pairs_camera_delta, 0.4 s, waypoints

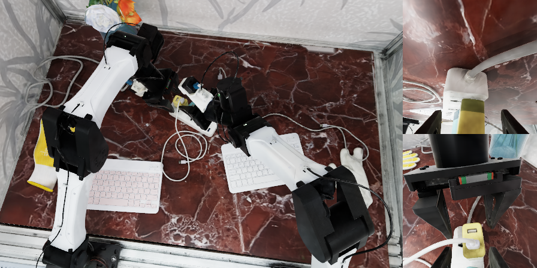R -41 -89 740, -75 -28 60, 52 -81 27, 39. L -85 -103 784, 44 42 80, 29 -90 32, 59. Camera 777, 0 -30 -96

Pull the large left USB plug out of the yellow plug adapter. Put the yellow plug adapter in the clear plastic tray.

R: position x=-8 y=-8 z=+9 rotation rx=+0.5 ry=+0.1 rz=+0.8 grip=+1 | L: position x=+10 y=+3 z=+1 rotation rx=+1.7 ry=-0.2 rz=-0.8 grip=+1
